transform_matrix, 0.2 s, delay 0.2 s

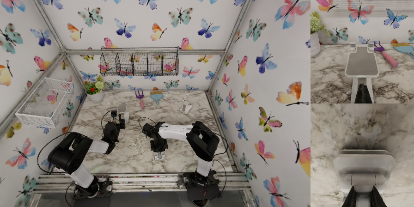R 176 -80 33, -9 -2 -100, 4 -100 2, 21. L 395 167 137, 98 -12 -16, -12 -99 0, 0. Camera -127 -23 875, 64 -6 -77, -9 -100 0
right matrix: 0.996 0.037 -0.086 0.176 0.035 -0.999 -0.020 -0.080 -0.087 0.017 -0.996 0.033; gripper: 0.021
left matrix: 0.162 -0.119 0.980 0.395 -0.022 -0.993 -0.117 0.167 0.986 -0.002 -0.164 0.137; gripper: 0.000

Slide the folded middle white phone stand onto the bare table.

right matrix: 0.996 0.030 -0.079 0.178 0.029 -1.000 -0.007 -0.078 -0.080 0.004 -0.997 0.038; gripper: 0.009
left matrix: 0.163 -0.119 0.979 0.395 -0.022 -0.993 -0.117 0.167 0.986 -0.002 -0.164 0.137
